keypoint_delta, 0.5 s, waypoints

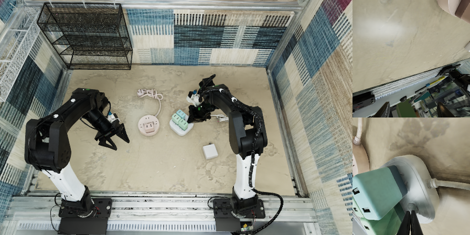R 69 887 468, -50 86 -7, 83 50 24, 0. L -222 820 326, 54 73 -42, 84 -45 31, 60. Camera 938, 1 88 48, 100 -1 0

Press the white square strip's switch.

R498485502496497502495497503 L500500500504498501496502498
